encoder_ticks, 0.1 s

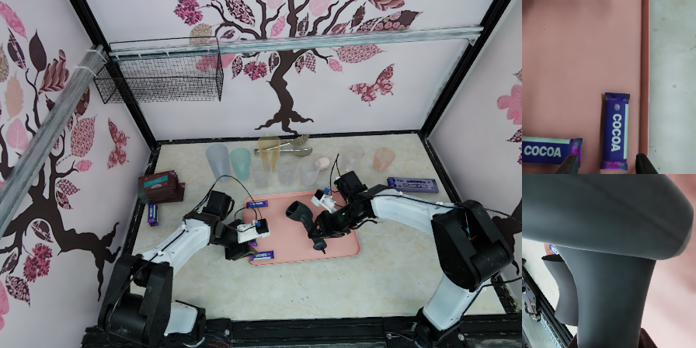R joints 28 103 61 -33 -42 14, 262 -41 73, -13 69 -71, 27 -67 -69, 34. L joints -16 80 41 -35 35 62, 226 151 71, 8 -59 -80, -99 -15 2, 39. Camera -120 76 886, 60 5 -79, 2 -100 -5
2364,3217,2745,1670,1572,2209,34,1864,2954,2511,1644,2444,2749,39

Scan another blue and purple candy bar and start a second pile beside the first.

2364,3217,2745,1670,1572,2209,0,1855,2941,2508,1637,2471,2758,40
